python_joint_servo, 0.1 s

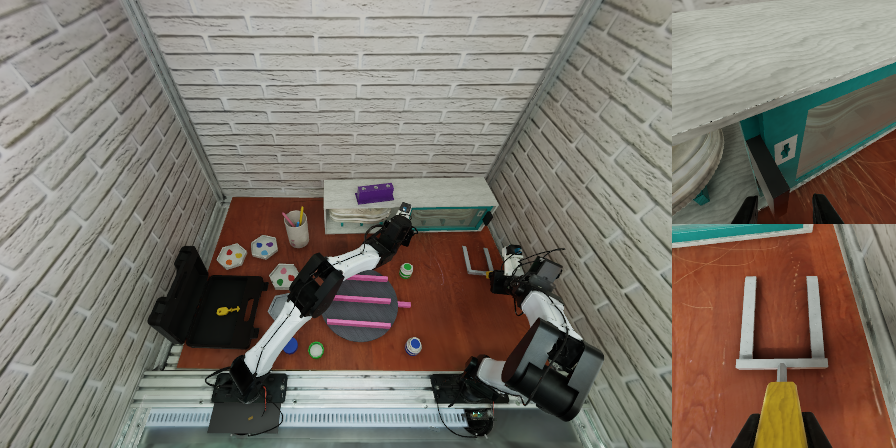R joints -37 73 38 -14 -22 -23, 300 -450 95, 69 -7 -72, -11 -99 -1, 22. L joints -48 145 117 6 -19 -8, 505 -177 110, 83 -43 -36, -46 -89 1, 33. Camera -117 65 879, 63 0 -78, 0 -100 0
right.servo_j([-0.639, 1.274, 0.656, -0.243, -0.380, -0.398])
right.gripper.move(0.022)
left.servo_j([-0.835, 2.532, 2.039, 0.109, -0.339, -0.142])
left.gripper.move(0.033)

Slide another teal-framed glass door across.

right.servo_j([-0.638, 1.275, 0.630, -0.222, -0.377, -0.397])
right.gripper.move(0.000)
left.servo_j([-0.819, 2.629, 2.204, 0.023, -0.324, -0.140])
left.gripper.move(0.034)
